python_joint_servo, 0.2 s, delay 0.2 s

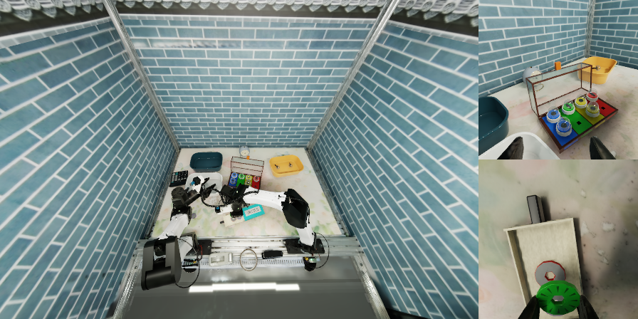R joints 63 119 92 -56 -10 -36, 164 85 53, -11 18 -98, 98 17 -8, 33. L joints 10 62 15 42 55 5, 292 213 200, 70 -71 -5, -72 -70 -2, 55. Camera -107 61 891, 63 -1 -77, -1 -100 1
right.servo_j([1.103, 2.083, 1.613, -0.982, -0.169, -0.623])
right.gripper.move(0.033)
left.servo_j([0.167, 1.079, 0.256, 0.738, 0.965, 0.085])
left.gripper.move(0.055)

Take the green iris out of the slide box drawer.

right.servo_j([0.899, 1.836, 1.348, -0.736, -0.526, -0.570])
right.gripper.move(0.022)
left.servo_j([0.036, 1.412, 0.223, 1.294, 1.104, 0.214])
left.gripper.move(0.056)
